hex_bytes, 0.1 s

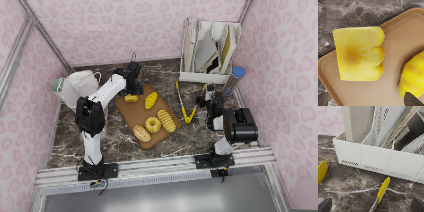R 252 874 575, -13 24 96, 99 -5 15, 93. L -172 867 566, -6 96 26, 100 4 9, 92. Camera 979, -1 88 48, 100 2 0

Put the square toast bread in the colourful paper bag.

8008008008008008000008007F78017FE8077F900C
